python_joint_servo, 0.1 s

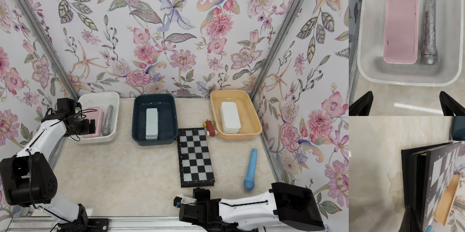R joints 83 63 13 -26 50 -17, 144 -173 33, 78 6 -62, 62 2 78, 0. L joints 9 93 74 -42 0 0, 395 369 151, 47 8 -88, 16 -99 0, 92. Camera -138 -58 888, 64 -1 -77, -1 -100 1
right.servo_j([1.448, 1.091, 0.224, -0.448, 0.878, -0.293])
right.gripper.move(0.000)
left.servo_j([0.158, 1.624, 1.284, -0.728, 0.007, -0.003])
left.gripper.move(0.092)

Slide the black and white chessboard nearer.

right.servo_j([1.468, 1.062, 0.209, -0.484, 0.930, -0.281])
right.gripper.move(0.026)
left.gripper.move(0.094)
